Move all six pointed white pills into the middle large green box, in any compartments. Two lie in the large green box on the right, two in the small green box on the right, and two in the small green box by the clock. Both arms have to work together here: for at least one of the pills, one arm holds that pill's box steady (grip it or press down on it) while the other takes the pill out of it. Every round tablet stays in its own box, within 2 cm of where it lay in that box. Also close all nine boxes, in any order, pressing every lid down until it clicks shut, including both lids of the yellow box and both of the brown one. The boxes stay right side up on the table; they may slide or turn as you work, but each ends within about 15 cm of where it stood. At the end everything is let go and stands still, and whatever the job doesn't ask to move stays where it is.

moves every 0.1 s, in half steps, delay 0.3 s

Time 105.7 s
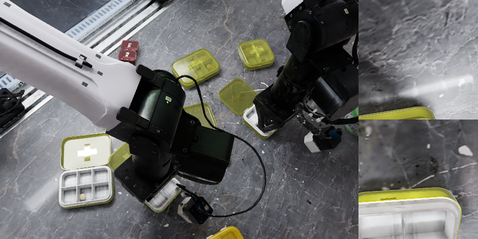C563 R486641285484598493434484427031 L544640314488599488423483438015

R488514500502500508500 L493530507505500503500
R490510500502500508500 L494538509507500505500
R490510500502500508491 L494536509507500503500
R490510500502500508491 L496530509507500503500
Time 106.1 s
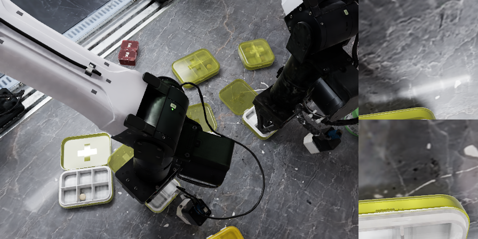C563 R485643286481598493434482427031 L544640313487598487424482438015

R492508500501500506495 L496530509507500503500
R492506500 L496526509506500501500
R492506500 L496526509506500501500
R494506499 L496526509506500501500
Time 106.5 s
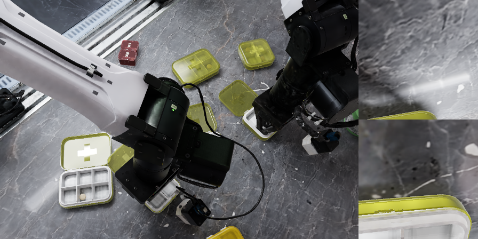C563 R485643286480598494434482427023 L544641313486598488424482438015

R494506501 L496526509506500501492
R494506501 L496526509506500501492
R494506501 L495524507
R494506499 L495522507
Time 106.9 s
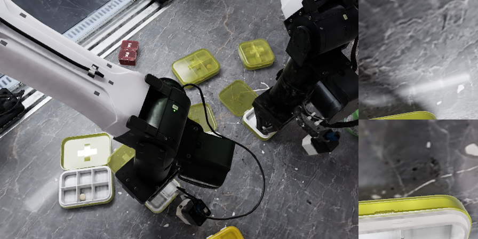C563 R485643286479598494435482427023 L544642314486598488424482438011

R494506501 L495524507
R498490500500500498506 L495522507506500501504
R504474499496500493506 L495522507
R510456498497500486500 L495522507
R514438497496500480500 L495522507
R518422496495500475500 L496502503500500500500
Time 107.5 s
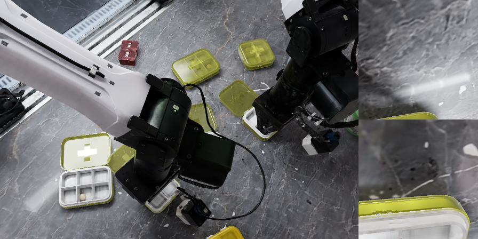C563 R484643285479597493435481427027 L544642314486598488424482438011

R527404494492500469500 L500482498495500497500
R524412499507502472481 L502462502494500493500
R515430505523502481481 L505442503494500491500
R514444507536502486490 L504422499489500488500
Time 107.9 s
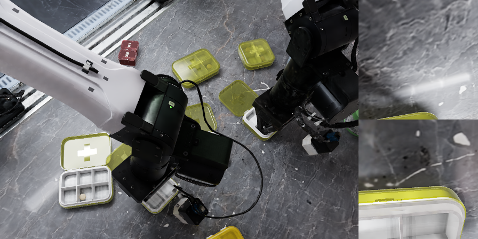C563 R484638285482598492434482427023 L544642314486598488424482438011

R517448505543500489500 L505402495483500487500
R522460506543498489500 L495404487485486489500
R522470508543496491500 L484414481490472492500
R518482509537496490500 L473434479497458496500
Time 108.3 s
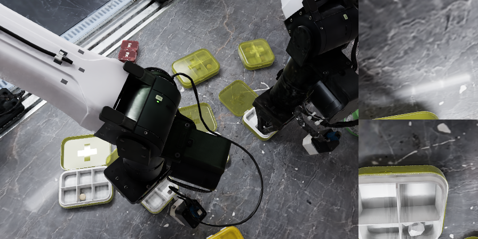C563 R484633284483598503432491427009 L544640314487598487424482438011

R520488506530496488500 L465444477502452500500
R518484507520496486500 L464444475500446500500
R522476508513496485500 L470446473502444500500
R528468507507498482500 L471456479504440499500
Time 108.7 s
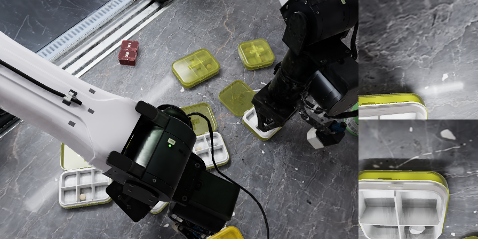C563 R483635284480596521432501427009 L541636312490599486433483428011

R529468504505498483500 L473458477502440500500
R527470503503500483500 L472468481504440501500
R527470503503500483500 L470472482506440501500
R523474501503500485500 L471472479506440501500
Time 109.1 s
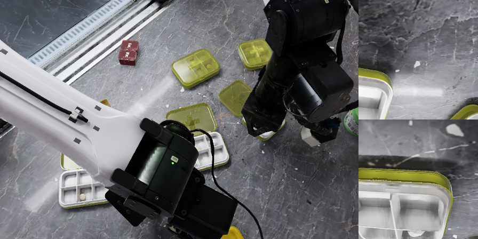C563 R483636285479595524433504426009 L536632309492599486453484413011

R518478500502500487500 L470470482506438501500
R512482498500500490500 L470470484506438501500
R507484496498500492500 L471470486506438501500
R505486495497500495500 L471472486504440499500
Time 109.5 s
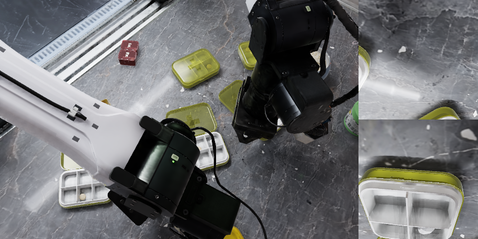C563 R485634286483595527433508426009 L531633306493599488477487403011

R505490495 L473472487504446499500
R504496497 L480472490504454499500
L484476491502464498500
L489480498502472498500
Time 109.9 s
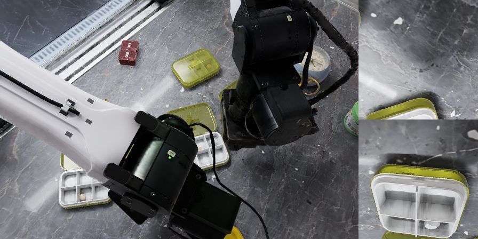C563 R486632286485595527433510426009 L525632303494599490503490401011

L488484500502478498500
L487484498501482496500
L487486497499484496500
L488482492499486496500
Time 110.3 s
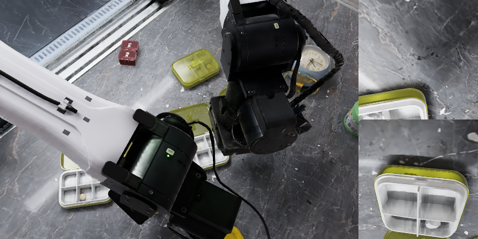C563 R486632286486595526433510426008 L523633302494599490517492402011

L493476493497490496500
L497476495497492495500
L500474500497494495500
L500472500497496495500
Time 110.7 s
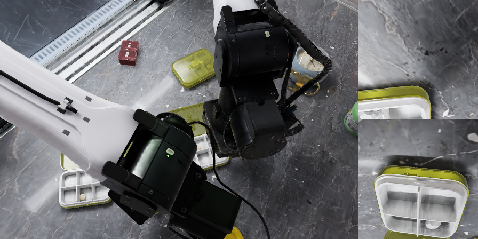C563 R486632286486595526433510426008 L521635301494599491522493403011

L500472500497496495500
L500472500497496496500
L498472500
L500472500
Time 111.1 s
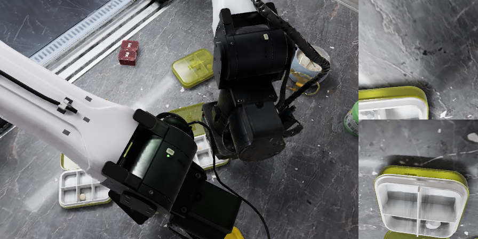C563 R486632286486595526433510426008 L521635301495600492523493403011

L500472500
L502474498
L501474496
L501480496
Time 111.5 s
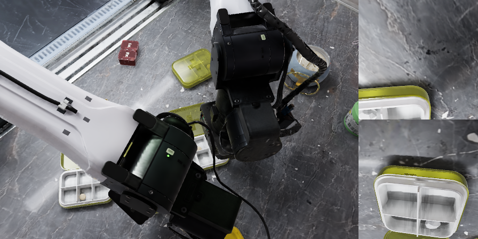C563 R486632285486595526433510426008 L520635302496600493525494403011

L500488498
hold
L500506502
L500508502
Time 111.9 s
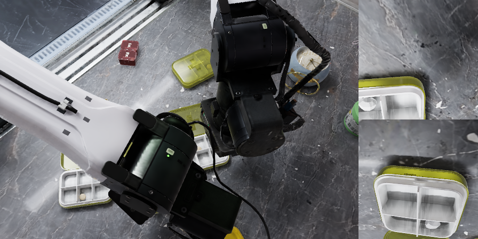C563 R486632285486595526433510426008 L520631301496599490525491404011

L500508502
L500508502
L500508502
L500508502
L500508502
L500508502
L500506502
R491520498502500508500 L499524506506500501500
R483538497501500514500 L498542509511500502500
R480552500504500520500 L496556511515500501500
R478566504507500523500 L497570515517500503500
R479564506509500523500 L497572515517500503500
R481554506508500519500 L497564515515500503500
